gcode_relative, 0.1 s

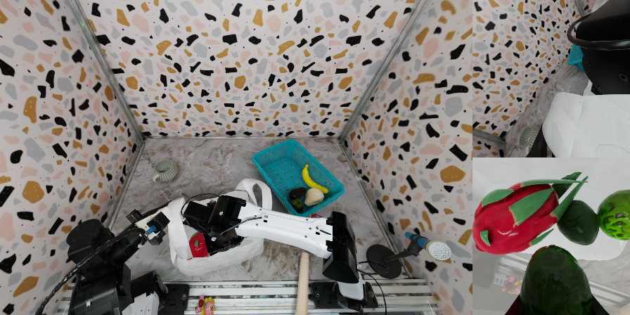R 128 96 140, 2 8 -100, 34 -94 -7, 48. L 184 235 302, 82 -54 -17, -53 -61 -59, 7. Camera -54 60 794, 64 -2 -77, -1 -100 1

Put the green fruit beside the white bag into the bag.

T1 G91 G1 X-1.7 Y-0.4 Z-14.3 A-0.9 B0.5 C-0.2 S37.5
T2 G91 G1 X0.0 Y0.0 Z0.0 A0.0 B0.0 C0.0 S0.0
